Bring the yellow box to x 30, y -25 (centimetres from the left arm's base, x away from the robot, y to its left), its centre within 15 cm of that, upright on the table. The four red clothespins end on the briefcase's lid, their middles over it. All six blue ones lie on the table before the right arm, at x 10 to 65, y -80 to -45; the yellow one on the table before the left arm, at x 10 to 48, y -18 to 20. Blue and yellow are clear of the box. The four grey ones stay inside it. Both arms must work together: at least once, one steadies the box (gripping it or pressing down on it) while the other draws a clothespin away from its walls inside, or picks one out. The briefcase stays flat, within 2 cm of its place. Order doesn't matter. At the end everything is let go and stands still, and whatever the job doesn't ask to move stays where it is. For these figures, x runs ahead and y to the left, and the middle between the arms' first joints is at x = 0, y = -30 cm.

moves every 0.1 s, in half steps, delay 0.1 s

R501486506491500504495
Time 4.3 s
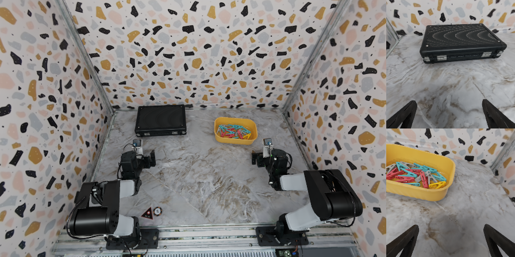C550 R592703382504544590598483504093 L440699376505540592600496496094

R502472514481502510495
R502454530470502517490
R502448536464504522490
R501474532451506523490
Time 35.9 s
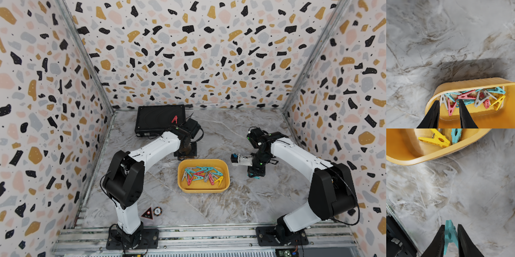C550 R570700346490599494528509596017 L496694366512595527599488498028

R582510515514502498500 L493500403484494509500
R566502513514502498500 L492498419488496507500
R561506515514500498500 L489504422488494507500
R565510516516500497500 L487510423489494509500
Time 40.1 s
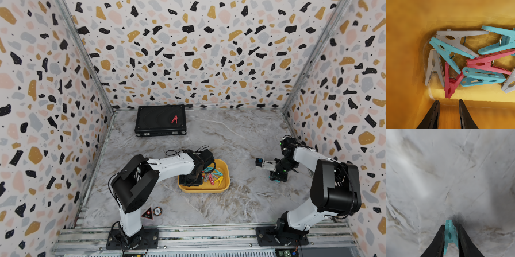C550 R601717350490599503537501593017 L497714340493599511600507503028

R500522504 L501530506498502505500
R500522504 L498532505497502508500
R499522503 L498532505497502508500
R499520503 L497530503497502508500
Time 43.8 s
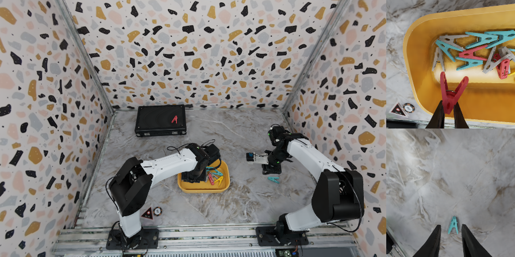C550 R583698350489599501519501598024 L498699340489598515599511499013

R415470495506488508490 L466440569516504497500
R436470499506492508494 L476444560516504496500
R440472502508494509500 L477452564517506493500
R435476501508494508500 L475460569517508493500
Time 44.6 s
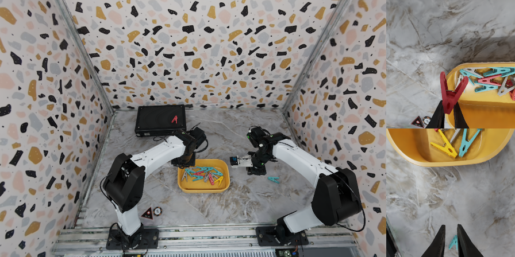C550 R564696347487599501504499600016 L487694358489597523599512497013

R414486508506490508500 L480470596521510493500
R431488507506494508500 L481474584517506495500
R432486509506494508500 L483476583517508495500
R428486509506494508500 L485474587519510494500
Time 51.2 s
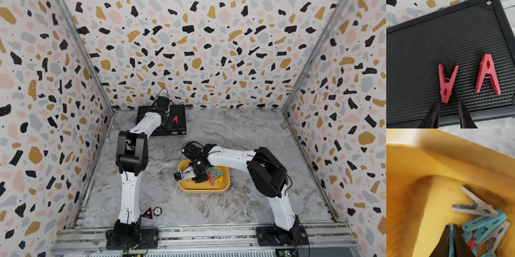C550 R503719347480598498468496595004 L460701425497583555598512487027

R505512496
R505512496
R505512496497500497505
R505512496
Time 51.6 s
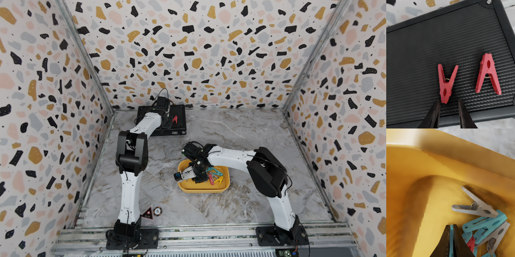C550 R503719347480598497467496594004 L460702425497583556598512487027

R505510496
R505512496
R505512496
R507512495
R505512496
R505510496
R505510496
R507498497 L502480499500500500514
R512486497 L500460500500500500514
R516454497 L513440484496510506490
R519422498 L523420473496520510490
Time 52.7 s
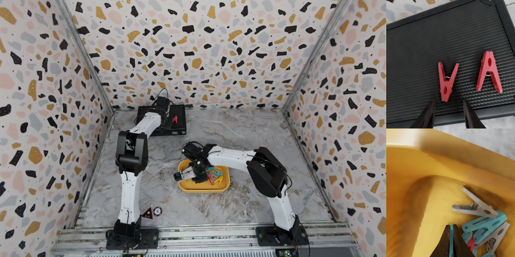C550 R504718347481598496466498594004 L459700425497584554598513486030

R517394499500508500500 L532434458493528514490
R517374504503516501500 L536444448494534516491
R518360506503524503500 L544450444495538515495
R541368511503534501500 L546460439494540516496
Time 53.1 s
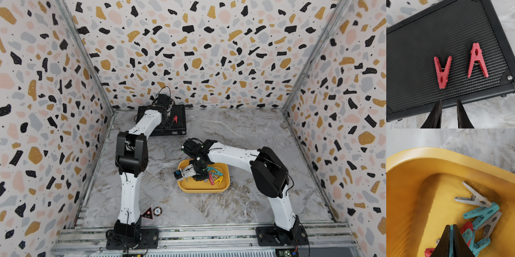C550 R504709347482598495469499595004 L463696419498586550595517475020

R567384515504540498500 L545470437492542517500
R582408513503540497500 L539474444494538516500
R593434515503540497500 L537474445493538514500
R601456513504538494500 L536472448495536513500
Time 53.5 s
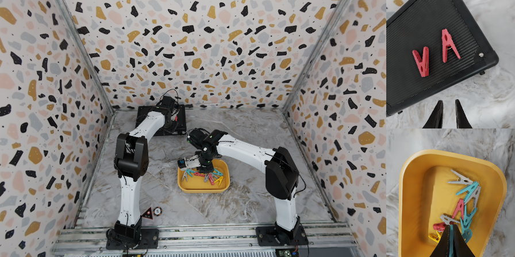C550 R514697350481598498487500599004 L469696411500589545587522456018

R609470517504536494500 L537470445495538513500
R579468517507528497500 L530470457498530510500
R575466518508526499500 L530470457497530508500
R578464521511528500500 L531472454497532508500
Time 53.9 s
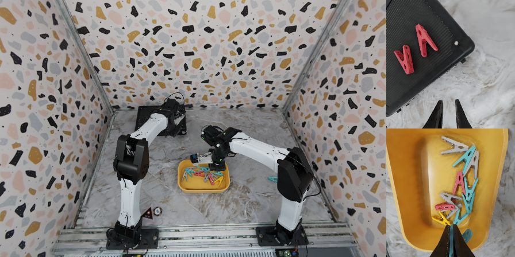C550 R525698352484599498500502600004 L473696406502591542580524445018

R592468522511530500500 L533474445496536510500
R574466521511526500500 L531474454497530508500
R572466521512526502500 L533472455497530508500
R576470520511526500500 L532474454497532508500
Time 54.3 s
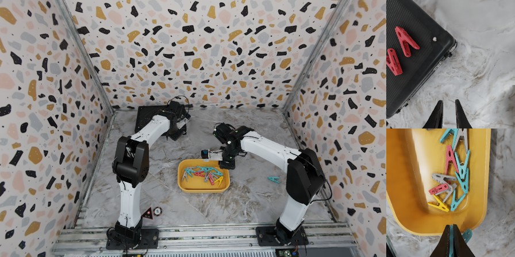C550 R538697355484599500513502599004 L477696400503592539570525433018

R590472518511530500500 L535476444495536509500
R572470517511524500500 L528474453496530506500
R573472519511524500500 L529472455498530505500
R578476519511526500500 L530474453498532505500
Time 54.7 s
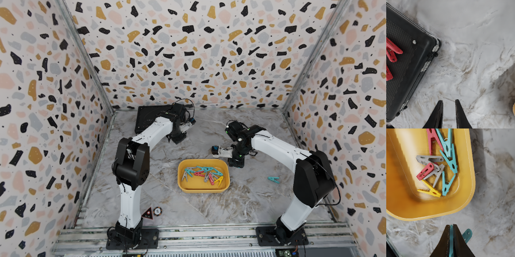C550 R548697357485599502524502597004 L481696395505593536560526424018

R590482518510530498500 L534478442494536507500
R573478514510524498500 L530476453495530504500
R567480515513522499500 L530476453497532503500
R573486514513522499500 L526478450496532506500
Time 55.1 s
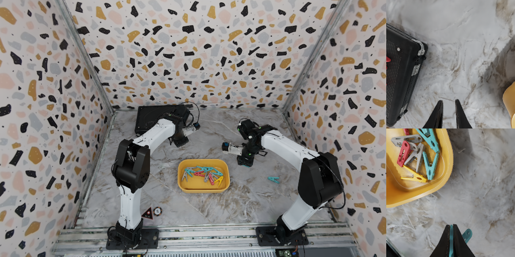C550 R559698360485599504537502593004 L485696389507594532549525416018

R588494517512526497500 L531480441496536506500
R572488515512522497500 L530476453497530503500
R566490518513520499500 L529478451497532503500
R569494519513520499500 L526478450497534503500
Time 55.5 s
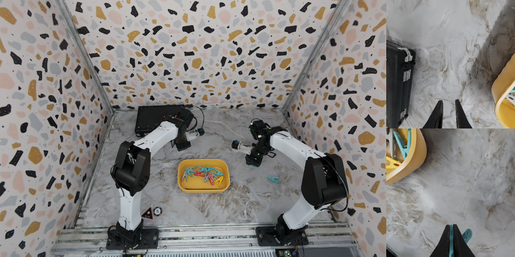C550 R570701362486599505549502587004 L489696384509595529536524410018

R581502518513524499500 L530480442495538504500
R565496516513520499500 L527478451496530502500
R561500515513520499500 L529478451496532502500
R562506517513520499500 L527480447496534502500
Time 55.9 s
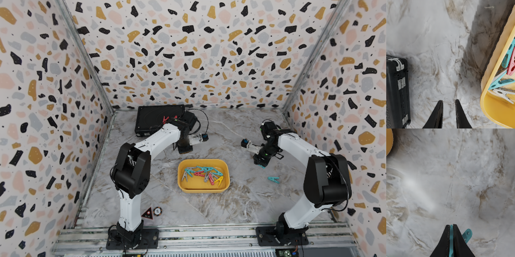C550 R582705364487599508559501581004 L493696378511596526523523405018

R574516521511524500500 L531482439495538504500
R561510515508520499500 L526480450496530502500
R557516517506520499500 L526480450496532502500
R559522516506520499500 L525482446496534502500
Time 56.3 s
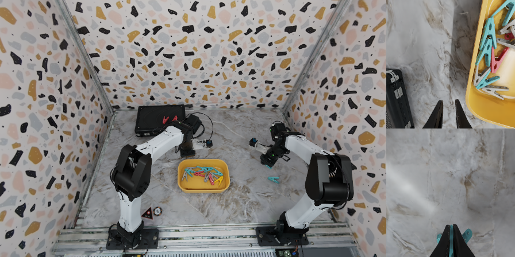C550 R592708367488598513568499573004 L497696373512597523509522403018

R572532515506524499500 L529482440494538502500
R559522512506520499500 L526480448496530500500
R532506508506510499500 L531486439496534500500
R508492508506502499500 L532490432496536500500
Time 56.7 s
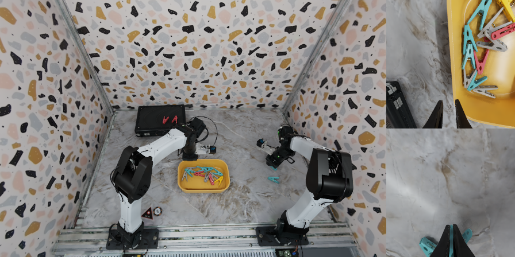C550 R601714368489598514576499565004 L501697367514597519495520402018

R500488504 L537494428496538500500
R500488500 L530488448497528497500
R500488500 L524490459498520496500
R500488500 L520492465500514496500
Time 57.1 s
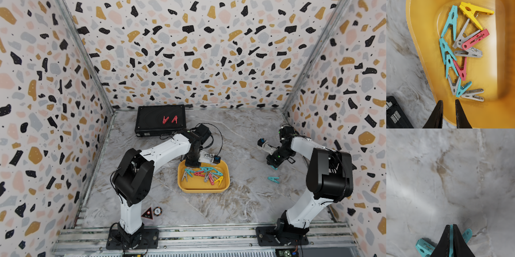C550 R601714369489598515576499565004 L506699358515598514481517403018

R500488500 L519496464501512497500
R500490500 L521494467500510496500
R500490500 L520490474502508495500
R500490500 L515488479502506495500
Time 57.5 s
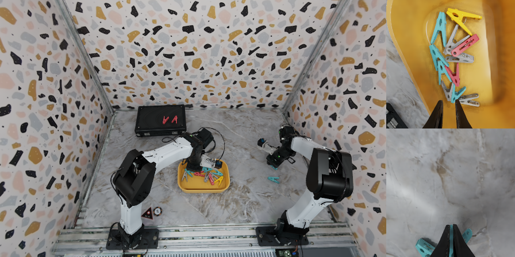C550 R601714369489598516576498565004 L508702355515598513477516404018

R500492500 L515488479502506495500
L516486476502506495500
L516486476500506496500
L511484480
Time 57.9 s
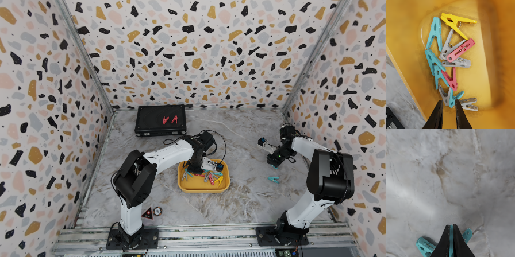C550 R601712370489598517576497565004 L509703353515598513475517405018

L509482485
L505482487
L505482487
L505482487
L505482487
L503484488
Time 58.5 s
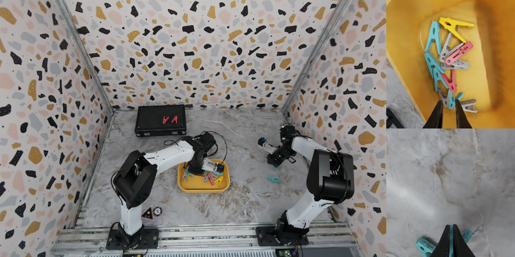C550 R601712370489598517576497565004 L511702353517598514475518405018

L500488489
L499496492
L498502494
L498502496
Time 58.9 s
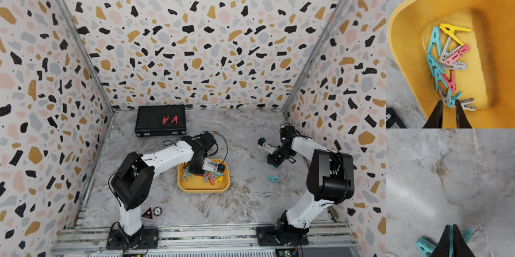C550 R601712369489598517576497565004 L511701352518597513474518405018

hold
hold
hold
hold
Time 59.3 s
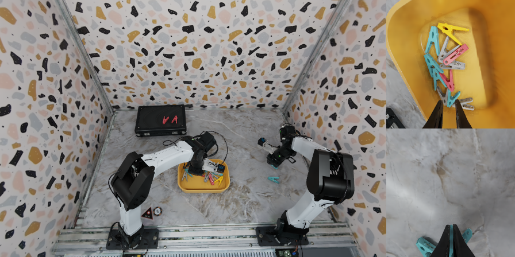C550 R601712369489598517576497565004 L510701351518598513474517405018

R502506499 L506526504498500501500
R502512499 L511550506494500502500
R502518499 L515570509492500506500
R503520501 L517582508490500507500
R502518506 L513566505491500504500
R502520506 L514550507
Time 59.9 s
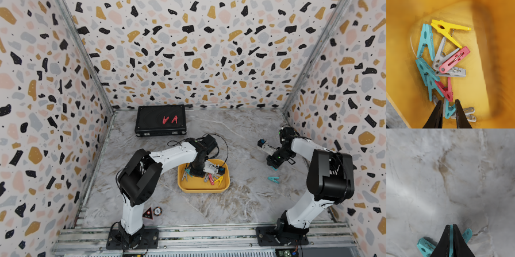C550 R601714368489598517576497565004 L512710352515599508474512404018

R502524506 L512542508496500500500
R503526503 L509542507
R503526503 L506546504494500502500
R503526503497502499500 L506540504
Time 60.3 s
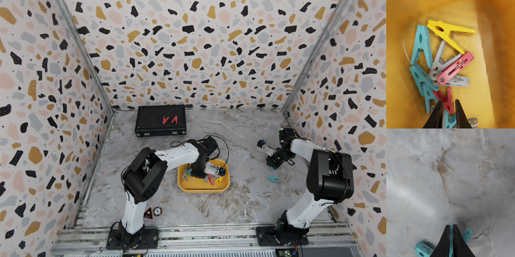C550 R601716368489598517576497565004 L513714352515599507474511404018

R503524503 L507538506
R503524503 L503536503494500502500
R503524503 L503538503494500502500
R503524503 L503538503494500502500
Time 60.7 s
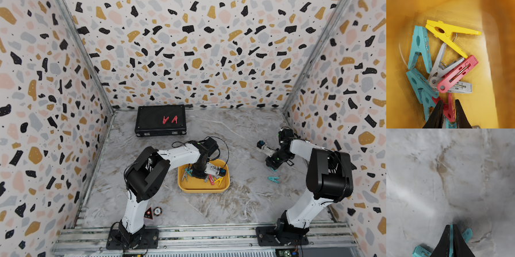C550 R601718369489598517576497565004 L514716352515599506474509404018

R503520503 L503532503
R503518501 L503526503
R503514501 L502524504
R503514501497502499514 L501524502497500503495
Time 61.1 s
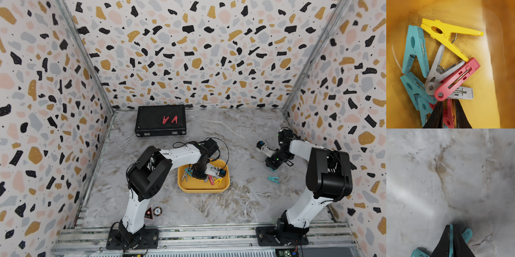C550 R601718369489598517576497565006 L514717353515599506474509404017

R504514500497502499513 L499524503497500503495
R504514500497502499509 L499522503497500503492
R504512498 L499520503497500503493
R502508499 L501516502499500503495
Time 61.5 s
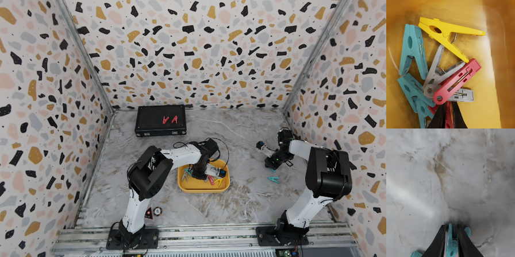C550 R601719369489598517576497565016 L514719352514599504474508404006

R502504499 L502512504500500500495
R502504499 L501512506500498500495
R502504499 L502512506
R502506499 L502510504
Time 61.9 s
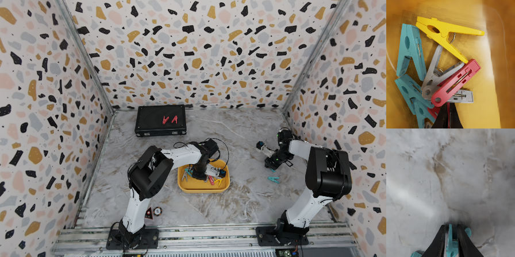C550 R601719369489598517576497565017 L514719352515599504474508404004

R502506499 L502512504
R502504499 L502512504501500502505
R502504499 L500512504
R502506499 L500510504
R502504499 L500512504
R502506499 L500512504
R502504499 L502512504
R502504499 L500512504
R502504499 L500512504
R502488499 L500498504
R502472499 L497486503
R492436497 L492456501
R483400501 L487426499
R455374502 L487384501506494499500
R432366494504500500500 L487352501512490497500
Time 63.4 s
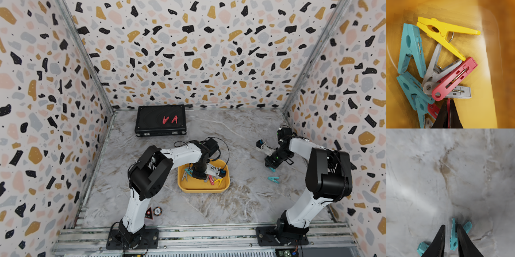C550 R598711369490598516575497566017 L514715352513599502474506404004

R420398480 L473354518516484497500
R419428469494504502500 L455376537519480498500
R428450470492506501500 L442410542516480502500
R428460474496508502500 L428442555515480505500
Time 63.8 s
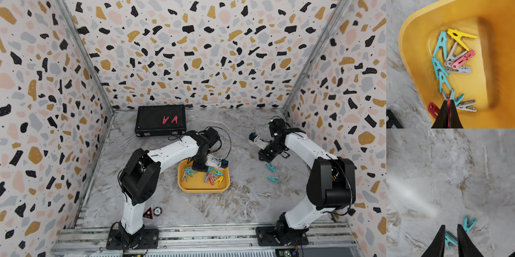C550 R582700366488598513573499568017 L510698357515598511483513402004

R428462483501508502500 L428452565516480502500
R425466486504508500500 L431454573520482500500
R452468494505508502500 L452454555519490498500
R450468500507510501500 L456452560521494498500
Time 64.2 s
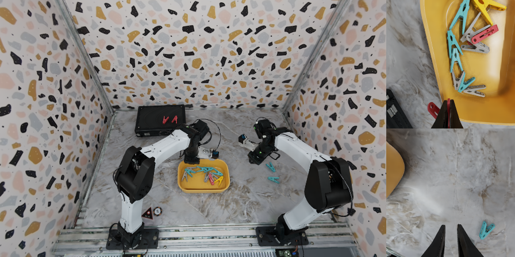C550 R571699362488599511572501569017 L501697365511598514493515401004

R444468500508510503500 L455452567524494494500
R426468499508508503500 L447450579525490494500
R442472501508504503500 L456454564522492495500
R444474502505506502500 L458454566523494497500
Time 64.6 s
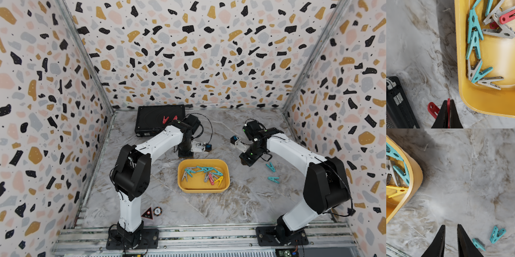C550 R560697360487599511573501569017 L492696374512597520500520402004

R442480501505508502500 L458456570523494497500
R428482498503508501500 L449458580524492496500
R444486500503506501500 L456466564521492498500
R444486502503506501500 L456474564519492498500
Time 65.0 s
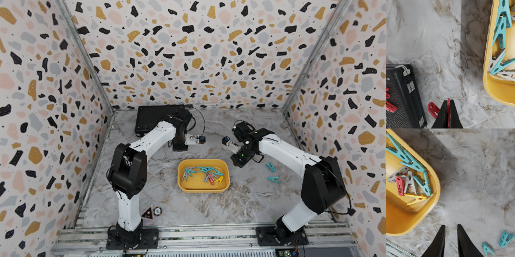C550 R550697358487599511572501569017 L486693382513595527505527404004

R440486502503508503500 L455480569517494499500
R426484499503506503500 L447478581519492498500
R439486500 L458478566517494499500
R442486501502506504500 L456476564518492497500
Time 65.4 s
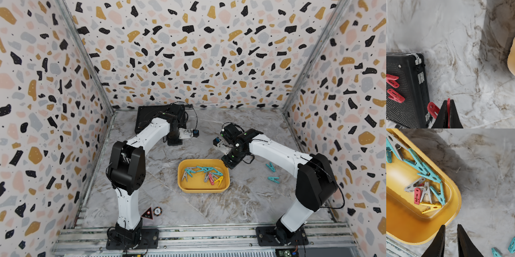C550 R539697356487599511572502569017 L479693391511594532510531405004

R437486501501508502500 L457476568518494497500
R421486499501506502500 L449476580520492496500
R440488497 L460478565518494497500
R444488496 L458478564517494495500
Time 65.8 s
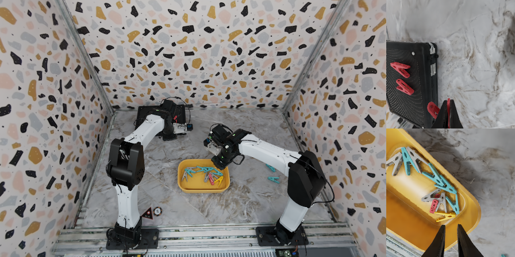C550 R528697354486599510572503569017 L471693400510592537516535408004

R442486496503506501500 L459478567517494495500
R424486500503506503500 L450478582521492493500
R440488497 L460480565517494495500
R446494497 L458480564517494495500
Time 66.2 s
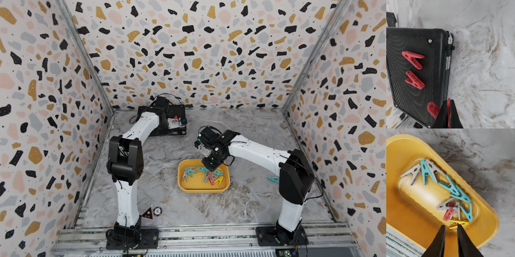C550 R517697352486598510572504569017 L463694409510590542523539411004

R448500500502506499500 L460478569519494494500
R436502503503506501500 L455478578521492493500
R446500501 L460480565517494495500
R461504499 L463480557516494497500
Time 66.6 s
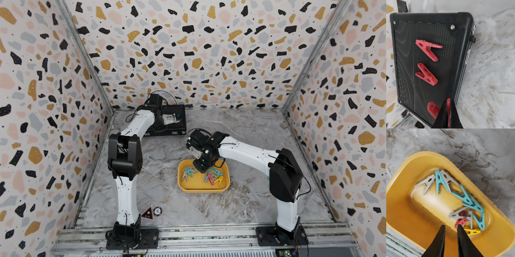C550 R509699351486599509573504569017 L458695417510588546527542414004

R472502505 L472476551516498497500
R473502509504504500500 L475476548516498496500
R473502509 L473476544516498496500
R475500508 L475478539514498496500
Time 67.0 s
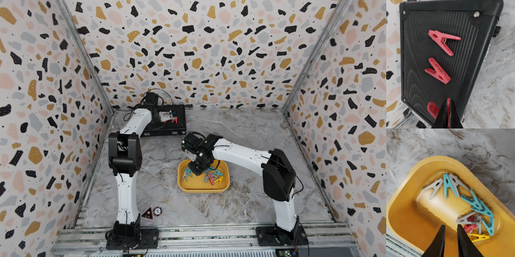C550 R506701350487599509573504568017 L454696422511586549530544416004

R478498509505502502500 L480478535514498498500
R479496511506502504500 L485476532513500499500
R478496514506502504500 L485476532513500499500
R478496514506502504500 L484474533513500499500
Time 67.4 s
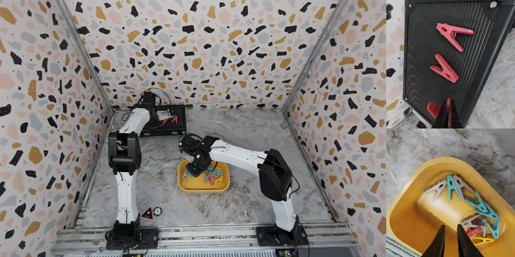C550 R504703349487599508574504568017 L452696425511585551532546417004

R477496512506502504500 L480476530513498499500
R479494513506502504500 L484476524511498500500
R484490513506502504500 L489476520511500500500
R487488514506502504500 L493476518511500500500
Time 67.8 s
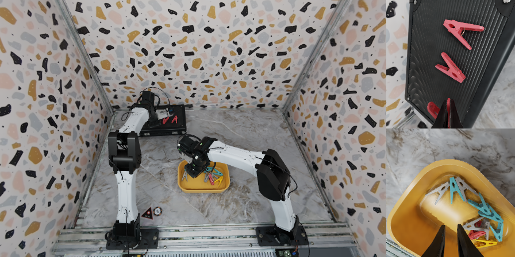C550 R503704349487599508574504567017 L451696426510585552533546418004

R487488516506500504500 L492476517511500500500
R487488516506500504500 L492476517509500501500
R488488514506500504500 L493476514508500499500
R492490512 L493478514508500499500
